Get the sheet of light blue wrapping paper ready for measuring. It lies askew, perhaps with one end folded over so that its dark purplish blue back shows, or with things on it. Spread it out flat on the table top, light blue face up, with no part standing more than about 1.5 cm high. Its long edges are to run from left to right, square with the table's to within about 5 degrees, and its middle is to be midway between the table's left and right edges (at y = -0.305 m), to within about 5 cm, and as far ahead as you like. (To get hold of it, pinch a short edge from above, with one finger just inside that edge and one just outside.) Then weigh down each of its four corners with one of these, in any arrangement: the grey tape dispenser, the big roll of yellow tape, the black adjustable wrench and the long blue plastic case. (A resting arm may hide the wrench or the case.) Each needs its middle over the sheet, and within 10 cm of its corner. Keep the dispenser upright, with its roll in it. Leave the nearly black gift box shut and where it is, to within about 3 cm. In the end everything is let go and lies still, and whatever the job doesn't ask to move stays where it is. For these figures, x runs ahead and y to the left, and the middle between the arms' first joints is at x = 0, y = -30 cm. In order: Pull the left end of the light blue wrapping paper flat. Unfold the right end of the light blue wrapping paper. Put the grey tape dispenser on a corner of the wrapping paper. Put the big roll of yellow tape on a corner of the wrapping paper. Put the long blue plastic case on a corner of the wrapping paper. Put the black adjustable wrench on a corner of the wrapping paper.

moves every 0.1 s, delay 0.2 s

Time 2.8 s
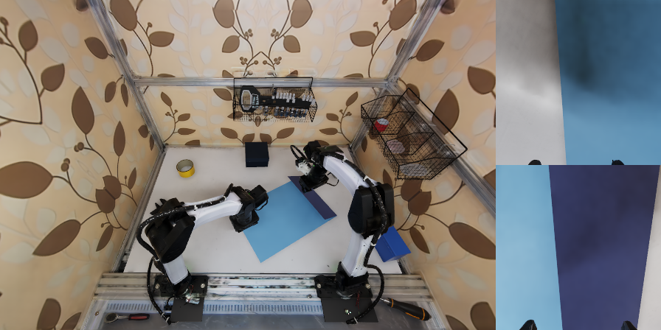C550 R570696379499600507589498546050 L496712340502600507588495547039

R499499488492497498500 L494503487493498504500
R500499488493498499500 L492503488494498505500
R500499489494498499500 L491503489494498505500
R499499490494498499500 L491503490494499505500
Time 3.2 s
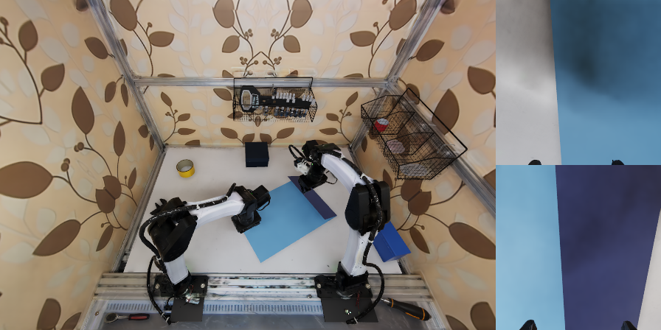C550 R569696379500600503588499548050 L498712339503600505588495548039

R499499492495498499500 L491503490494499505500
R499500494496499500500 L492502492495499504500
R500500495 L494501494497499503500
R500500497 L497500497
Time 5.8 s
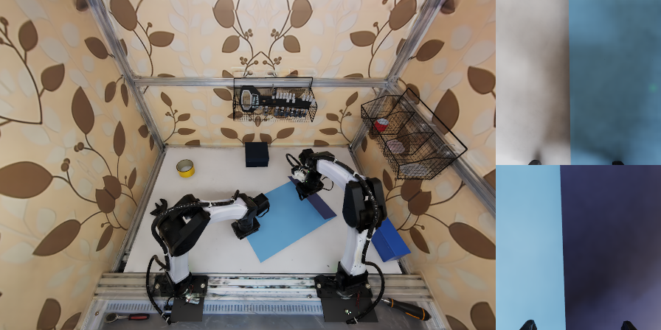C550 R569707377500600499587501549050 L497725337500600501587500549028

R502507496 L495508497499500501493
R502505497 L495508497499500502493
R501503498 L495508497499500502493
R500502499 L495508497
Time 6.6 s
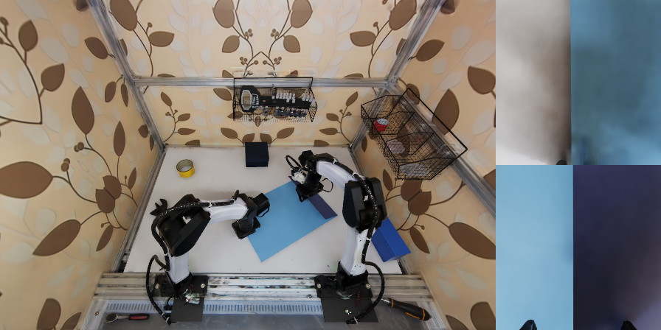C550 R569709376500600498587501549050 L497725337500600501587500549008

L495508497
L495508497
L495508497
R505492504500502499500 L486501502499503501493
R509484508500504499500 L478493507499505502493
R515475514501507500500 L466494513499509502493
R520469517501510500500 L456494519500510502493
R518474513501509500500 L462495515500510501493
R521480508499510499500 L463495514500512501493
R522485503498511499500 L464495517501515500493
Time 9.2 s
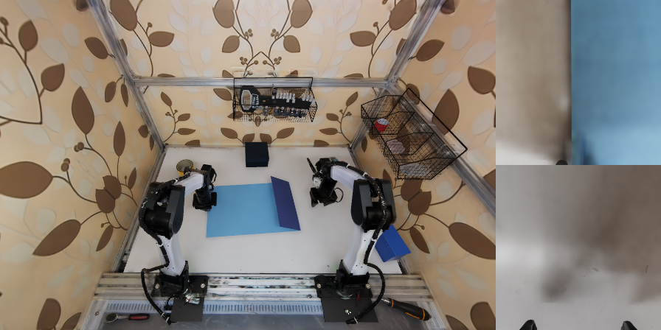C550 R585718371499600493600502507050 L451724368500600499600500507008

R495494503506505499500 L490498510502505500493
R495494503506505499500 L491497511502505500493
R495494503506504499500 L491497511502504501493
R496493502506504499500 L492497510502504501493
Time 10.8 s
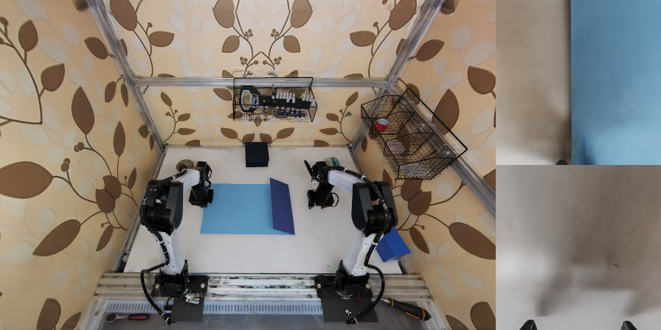C550 R582719370500600497600500500050 L447724372500600500600500499008

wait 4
R486491501
R472483501
R456473500
R450468496
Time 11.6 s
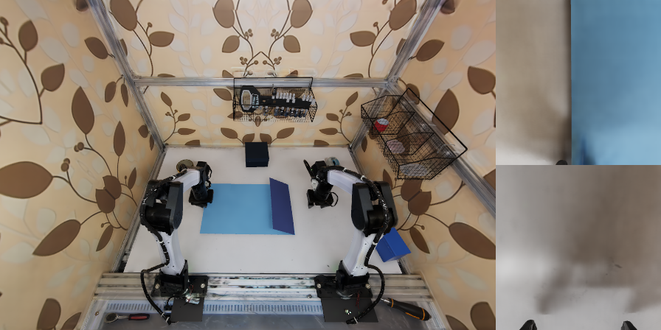C550 R580718371500600499600500500050 L447724372499600500600501499008

R454470493498503500504
R461474491497504500500
R468480490496505500500
R468485490495504499500
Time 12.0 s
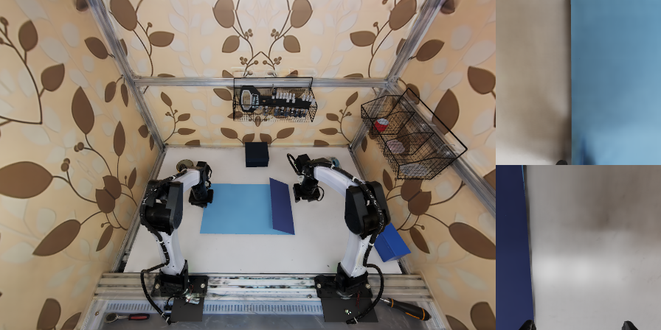C550 R563708373499600503600500504052 L447724372499600500600501499008

R465490491495504499500
R464496491494503499500
R463502491493503498500
R463505492493504498500
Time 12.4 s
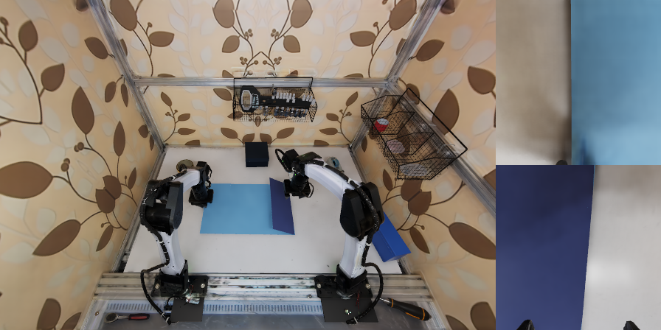C550 R548699372498600504600501503053 L447724372499600500600501499008

R463506493494503498500
R469514493494503498500
R475522493495503498500
R488533494495503498500
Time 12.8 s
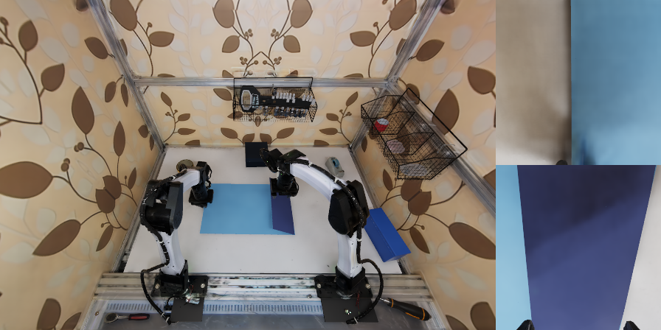C550 R535698371499600503600501503053 L447724372499600500600501499008

R496540497495503498500
R501541499496502499500
R502541498496502499500
R502532498497501499500
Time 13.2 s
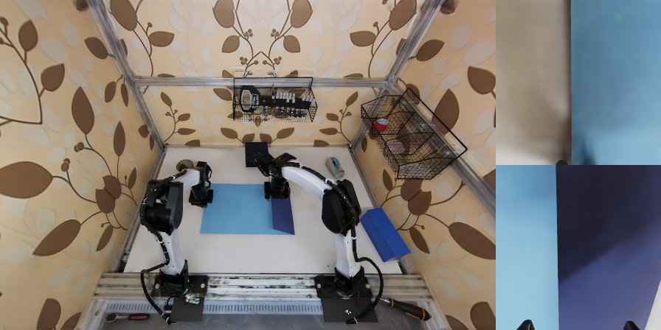C550 R532703370500600501600500502053 L447724372499600500600501499008

R501523499
R507517499
R514516497497501499500
R518510495496501498500
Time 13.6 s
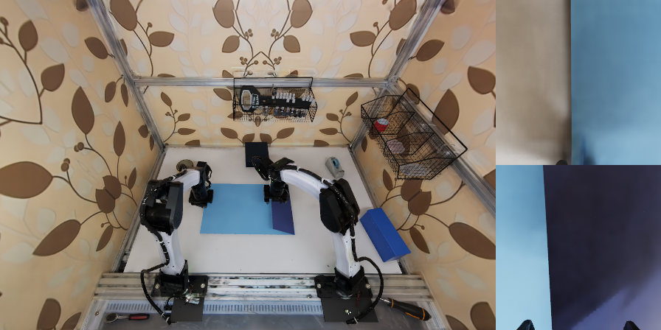C550 R532709371500600502600500501053 L447724372499600500600501499008

R519500496497500499500
R521488499
R526480497
R535475495
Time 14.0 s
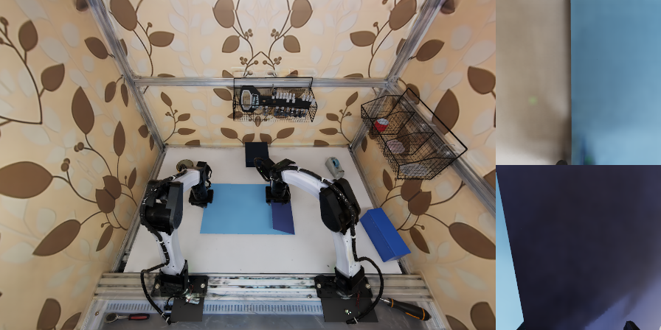C550 R534711370500600500600500500054 L447724372499600500600501499008

R542473493497499499500
R549479492496499498500
R552486490496498498500
R549492488495497498500
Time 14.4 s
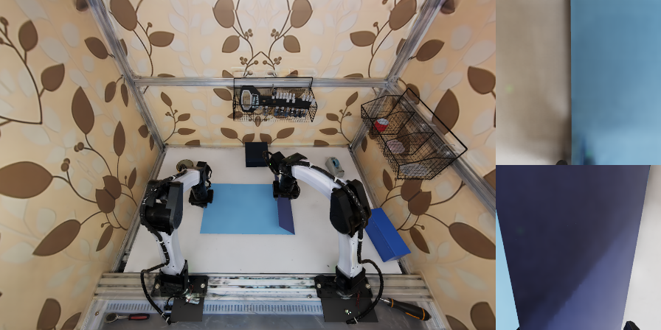C550 R543702372498600503600502499054 L447724372499600500600501499008

R548499488495497498500
R547503489496496498500
R543507490497496499500
R541513492498496499500
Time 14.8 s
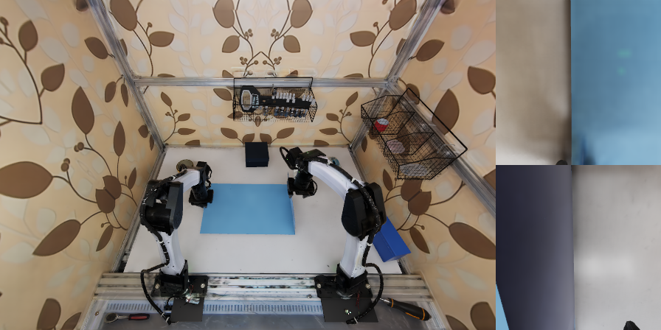C550 R558698371499600501600501497054 L447724372499600500600501499008

R539518495499496500500
R533519496499496500500
R530525498500496500500
R525527499501496500500
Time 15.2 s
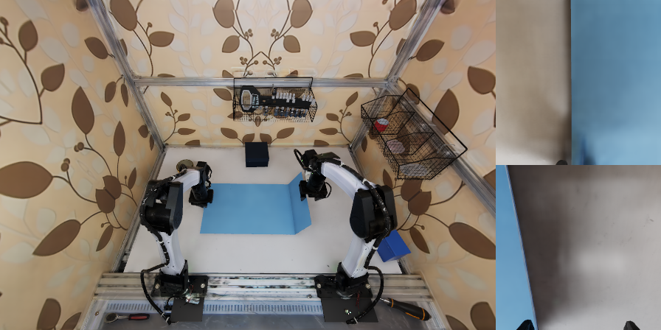C550 R571701369500600498600500497054 L447724372499600500600501499008

R523527499501496500500
R518525500501497500500
R513523501501497500500
R510523500
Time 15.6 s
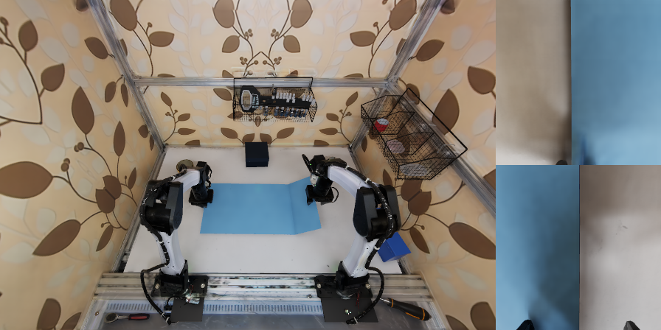C550 R578708369500600497600500498054 L447724372499600500600501499008

R509522498
R508521497
R507521496
R506521496
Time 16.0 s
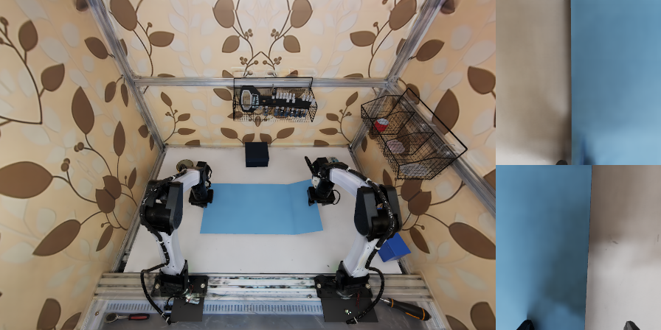C550 R581712370500600500600500500054 L447724372499600500600501499008

R505522495497499500500
R505523494496499500500
R505522493496499500500
R505519493496499500500
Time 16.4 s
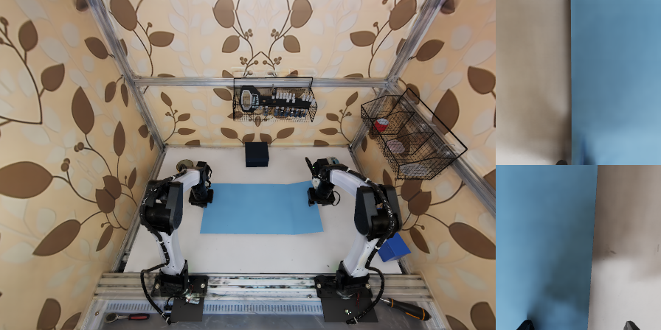C550 R581714370499600502600501500054 L447724372499600500600501499008

R504516492496499500500
R504514492495500500500
R504514492495500500500
R504514492495500500500
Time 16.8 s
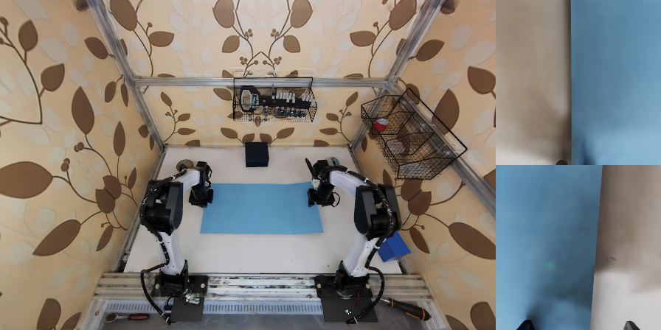C550 R581716371499600502600501500054 L447724372499600500600501499008

R503512492496500500500
R501507494
R500502498
hold
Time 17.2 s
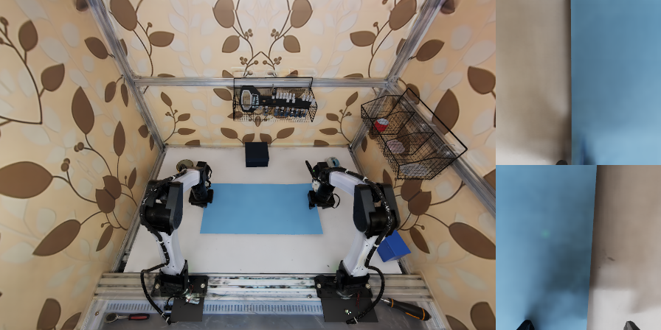C550 R583719369500600499600500500054 L447724372499600500600501499008

hold
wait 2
L500500500500500500519
L500500500500500500519
L500500500500500500515
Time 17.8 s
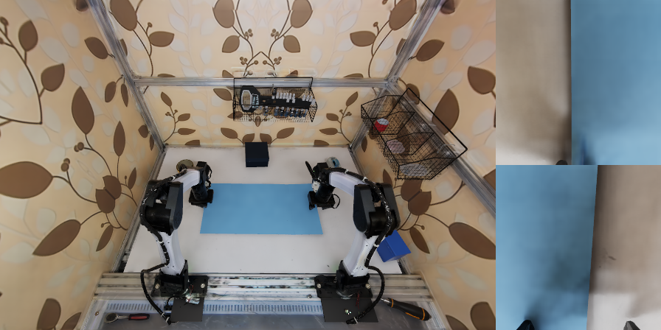C550 R583719369500600499600500500054 L447724372499600500600501499010

hold
hold
hold
R500486500 L500487501
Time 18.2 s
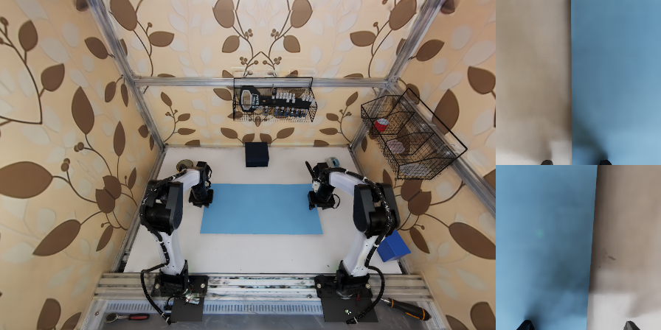C550 R583719369500600499600500500054 L447724372499600500600501499025

R500473500 L500473501
R506462509504499498505 L494463509503497500500
R511454519508499497505 L488457518506495500500
R518457527513498495510 L479465525508491501508
R524461532516498493508 L473474528507489502508
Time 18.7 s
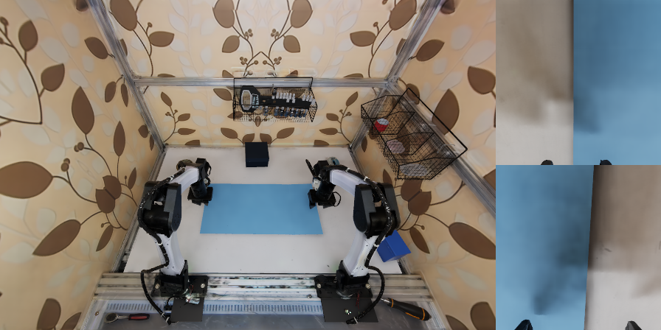C550 R583714371500600499600500501058 L446715374500600503600500500025

R526467533517498492500 L472481529507488503500
R527468537519497492508 L472483532508487503505
R527466543521497492507 L472487534508487503505
R526465545522497491500 L472490534508487503500
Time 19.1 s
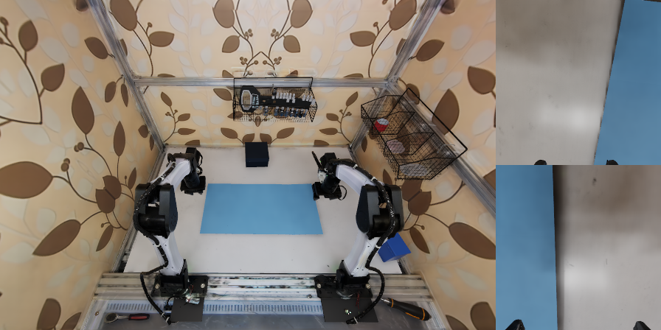C550 R589709376504600507600496501067 L439706381497599511600502510033

R526462548524497491508 L471492535507487503506
R526462548524497491508 L471492536508486503506
R526462548524497491500 L471491538509486502500
R527460550525497490507 L470491538509486502505
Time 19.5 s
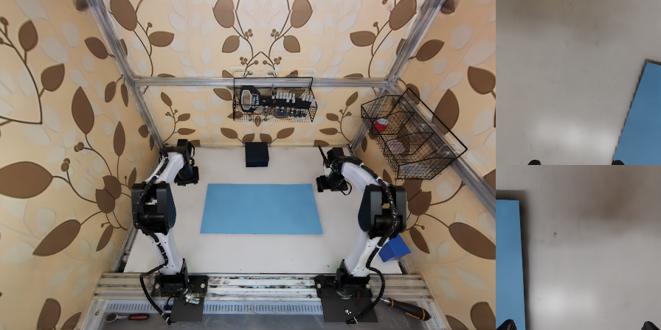C550 R596705386509597521600491502078 L430700390493598520598503522041

R526461549524497490507 L471491537509487502505
R524463546523497491500 L474493535508488502500
R520466540520498492500 L478496529507490502500
R517469536518499493506 L482498525506491502505
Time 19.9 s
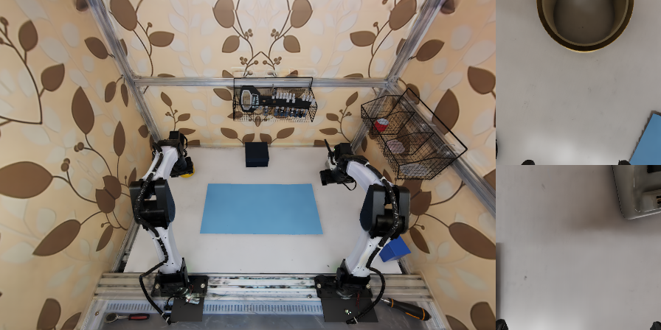C550 R604699397514591538599483503086 L421694401487595528594502535047

R514471533516499494506 L484500522505493502505
R513473531515499495500 L485501522504493501500
R512476528513500495500 L486502520504494501500
R511477526512500495500 L487503518503495501500
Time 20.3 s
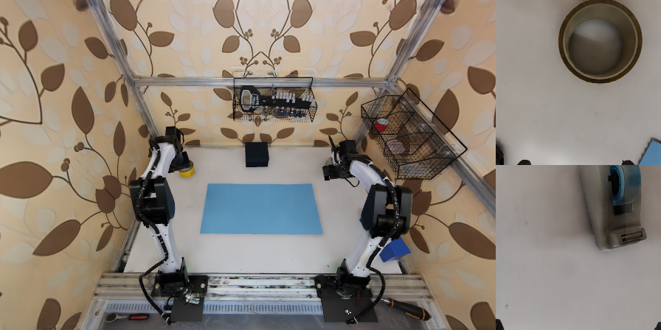C550 R608696402516587546598480503092 L418692405484594532591502541051

R509477525512500496500 L489504516503495501500
R509477524512500496500 L489503517503495501500
R510476524512501496500 L489503516503495501500
R509477523512501496500 L489504515503496501500
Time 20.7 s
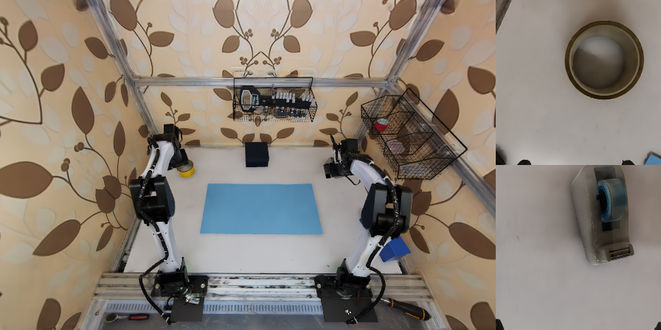C550 R609695405517585549598478503092 L415690408483593533590501544051

R507478521511501497500 L490506512502497501500
R506479518510501497500 L492506511501497501500
R505480516509501497500 L493507512
R505481516509501497500 L494507511
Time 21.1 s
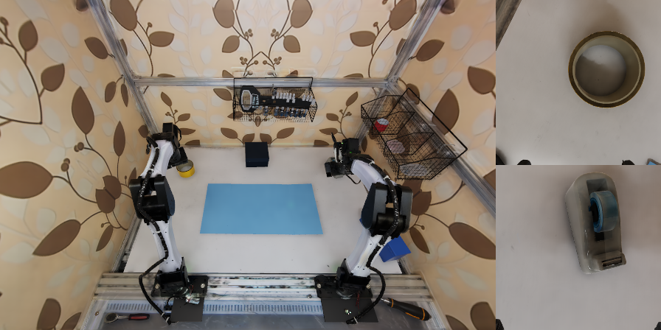C550 R611694407518583552597477503092 L414690409482592534589501546051

R505480516508501497500 L495507510
R504482514507501498500 L495507510
R503487510505501498500 L495507509
R501495504 L496504506
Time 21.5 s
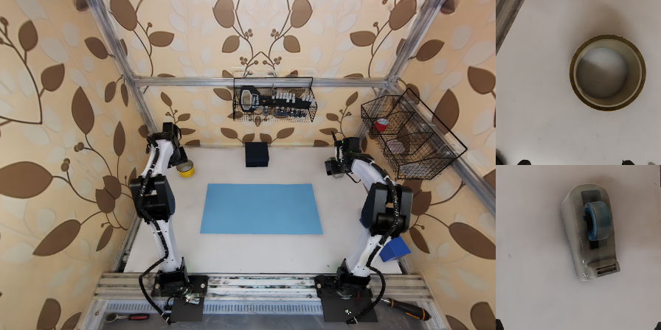C550 R611692409519581555597476502092 L414690410481592534588501547051

L497499505
L499496504
R499501499 L500497503
R499501499
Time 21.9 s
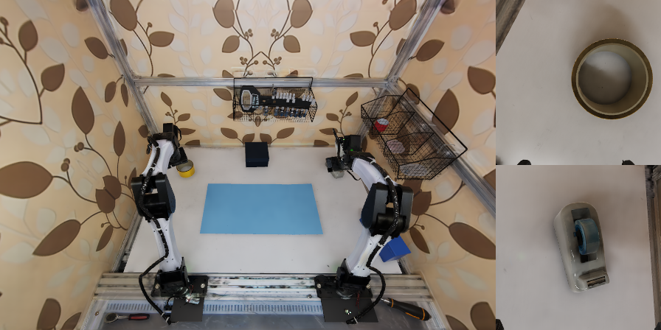C550 R612689411521579558597474500092 L412692411480592534588502548051

R499501499
R499501499
R499501499
hold
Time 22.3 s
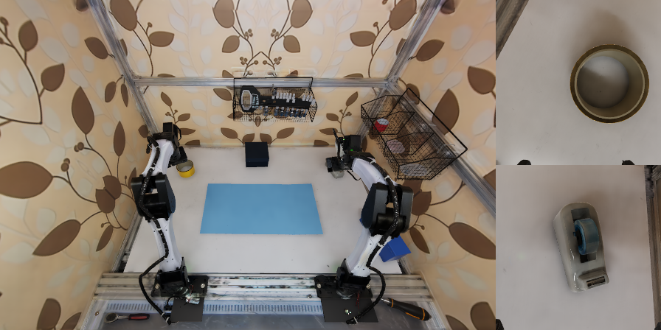C550 R612689411521579558597474500092 L412691412480592535588501548051

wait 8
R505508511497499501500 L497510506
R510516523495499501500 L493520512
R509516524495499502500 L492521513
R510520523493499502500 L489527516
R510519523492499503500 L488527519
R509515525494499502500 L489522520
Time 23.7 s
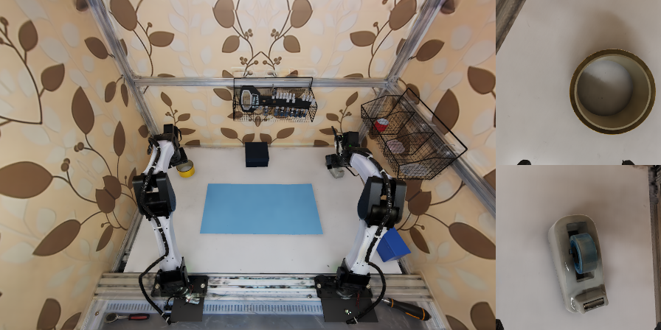C550 R615693418521581555597474501092 L411696414480592534587501549051

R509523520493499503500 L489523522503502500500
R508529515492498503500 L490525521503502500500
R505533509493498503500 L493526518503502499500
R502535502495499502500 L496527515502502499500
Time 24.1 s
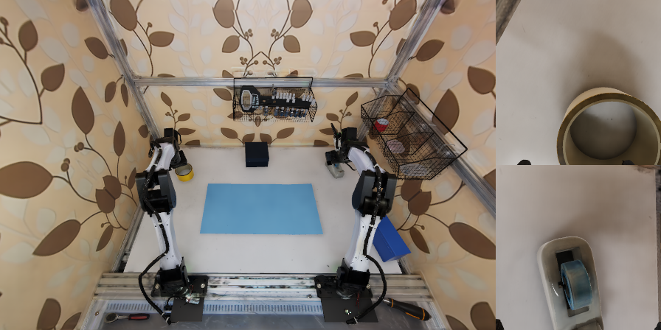C550 R618699427520584551597475502092 L407705418479592532587502549051

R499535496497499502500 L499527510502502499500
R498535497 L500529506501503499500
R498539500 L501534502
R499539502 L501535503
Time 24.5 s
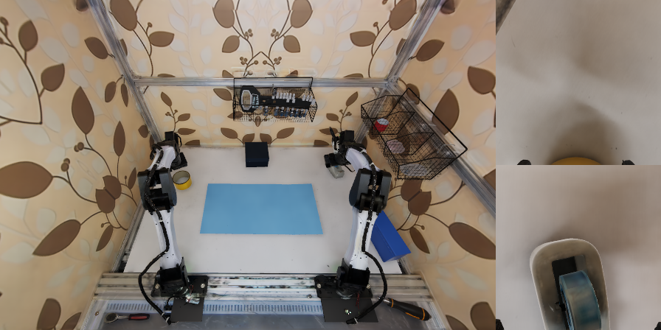C550 R619708429519586546597477503092 L406712421479591534587502550051

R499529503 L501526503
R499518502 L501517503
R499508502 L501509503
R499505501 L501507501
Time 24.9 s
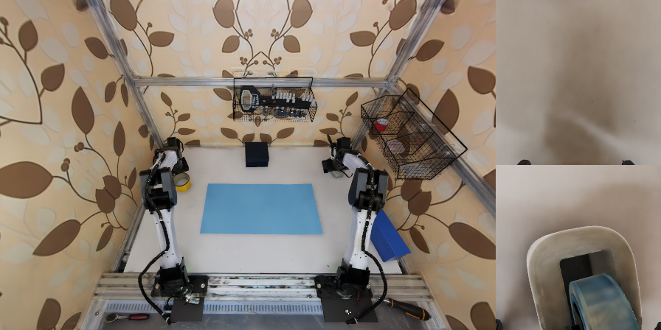C550 R619718428519587545597477503092 L406720421479592534587502549051

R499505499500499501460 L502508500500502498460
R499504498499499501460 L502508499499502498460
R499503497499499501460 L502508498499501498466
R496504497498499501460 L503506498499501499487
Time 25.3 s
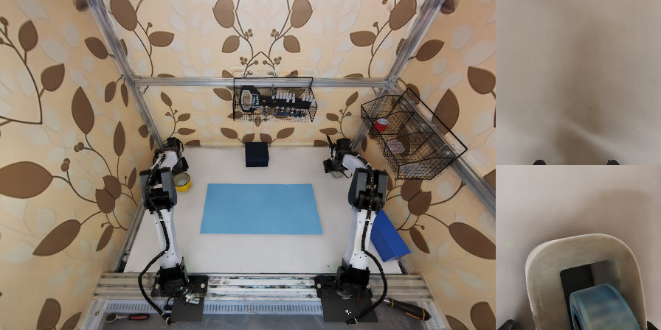C550 R620718429520586548597476503069 L405720422479591536587501549023

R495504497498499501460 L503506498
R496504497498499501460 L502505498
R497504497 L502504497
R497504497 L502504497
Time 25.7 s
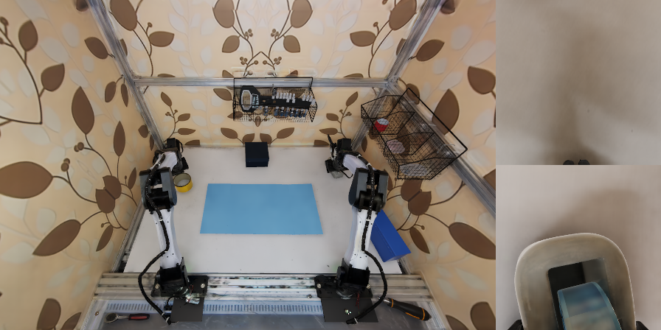C550 R620718429520586548597476503063 L405721423480591537588500548000

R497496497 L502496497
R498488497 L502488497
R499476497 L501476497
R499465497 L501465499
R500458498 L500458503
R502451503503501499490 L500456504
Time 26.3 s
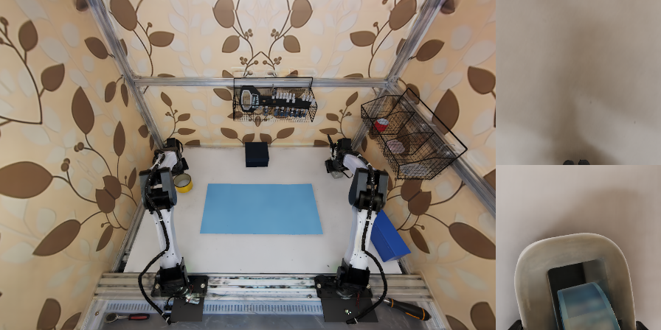C550 R620718428518587546597477504062 L406720421481592534588501548000

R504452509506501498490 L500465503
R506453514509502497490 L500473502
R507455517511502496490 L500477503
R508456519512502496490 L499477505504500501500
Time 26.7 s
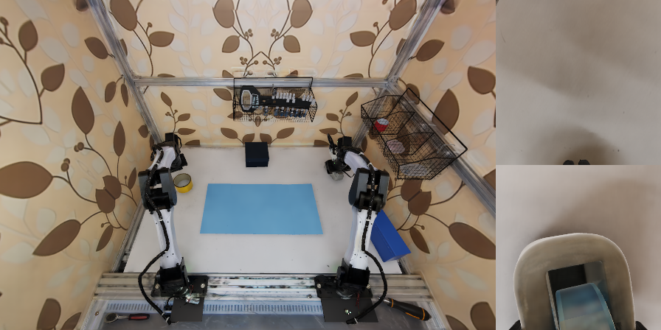C550 R618717424515592538598482507062 L406714421481593532588501548000

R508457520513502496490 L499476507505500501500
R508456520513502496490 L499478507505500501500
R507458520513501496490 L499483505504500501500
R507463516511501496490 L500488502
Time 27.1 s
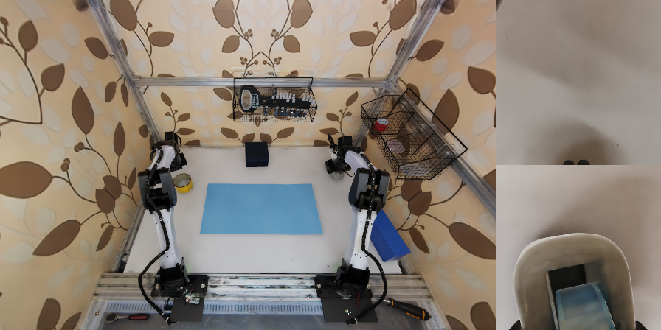C550 R618716424514592537598482507062 L406712421481593532588501548000

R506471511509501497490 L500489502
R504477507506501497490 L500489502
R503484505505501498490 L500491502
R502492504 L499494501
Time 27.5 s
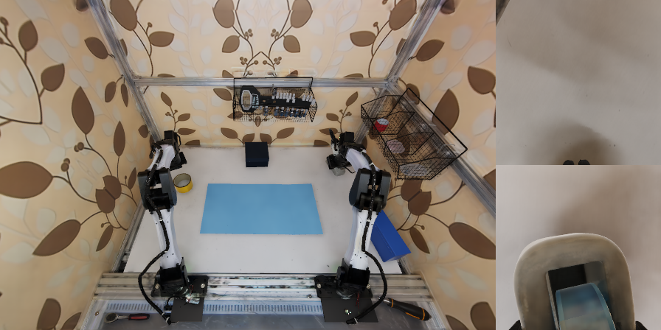C550 R619709427516589544598479505062 L406710422481592533588501548000

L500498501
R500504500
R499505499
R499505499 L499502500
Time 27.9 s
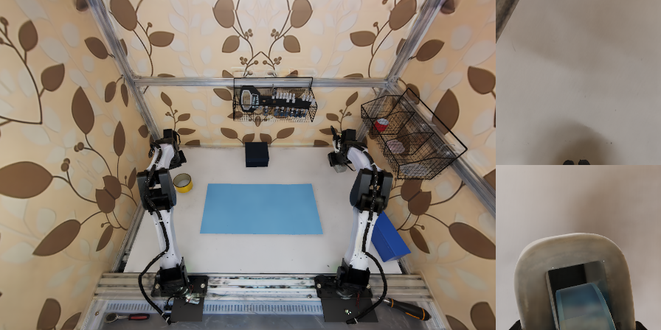C550 R620705429518586547597477504062 L406708422481592535588500548000

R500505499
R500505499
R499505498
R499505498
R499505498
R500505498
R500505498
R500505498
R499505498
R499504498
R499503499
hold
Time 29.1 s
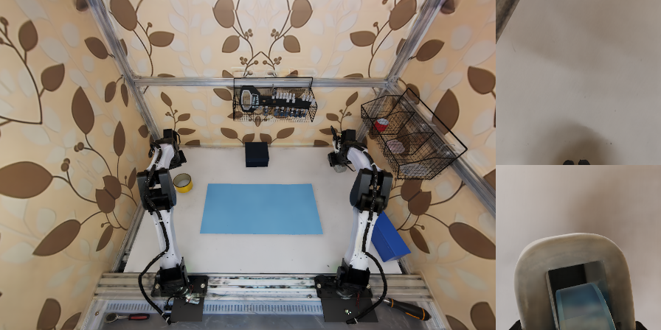C550 R620705429518586547597477504062 L406708422481592535588500548000

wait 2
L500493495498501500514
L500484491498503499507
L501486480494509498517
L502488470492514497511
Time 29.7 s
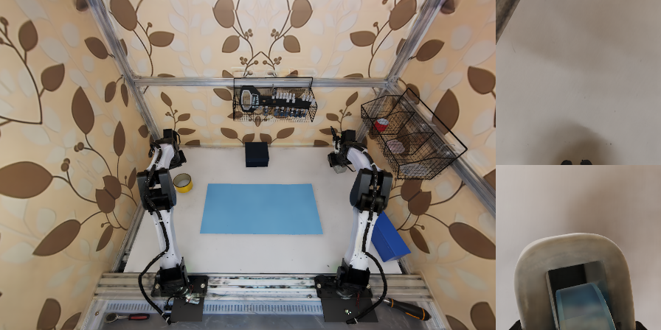C550 R620706429518587547597478504062 L406708422481592535588501548006

L502492461490517496524
L502501454488519495516
L504508456487520494523
L505512459487521493515
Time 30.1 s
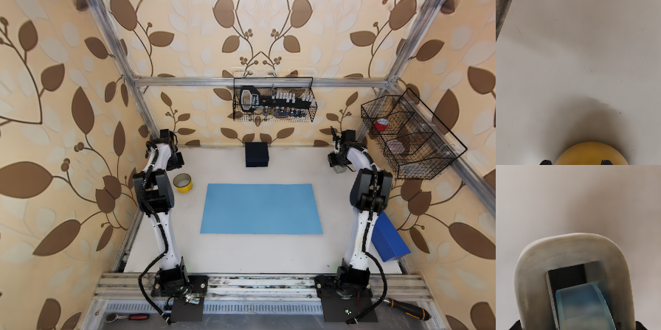C550 R620706429518587547597478504062 L406705415485594531593503537030

L506517469490516494510
L506520476493512495500
L506524485497507496500
L504525494500504496500
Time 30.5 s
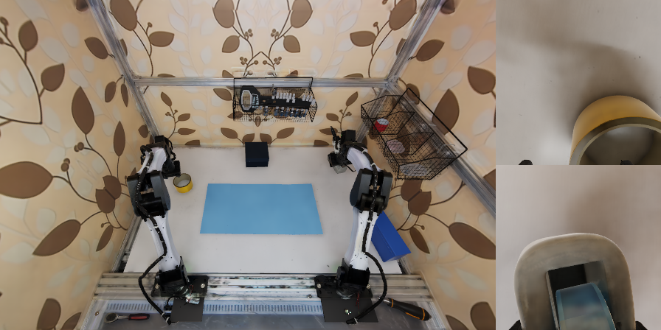C550 R620706429518587547597478504062 L406710404492597521598504521050

L502526499501502497500
L500526503502501497500
L500520502502501497500
L500515500
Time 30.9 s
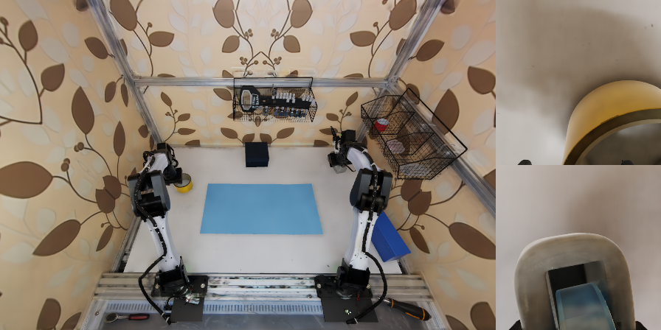C550 R620706429518587547597478504062 L407718402494598520599503517051

L501512498499500497500
L501510498498500497500
L501510496497500497460
L502510495497500497460
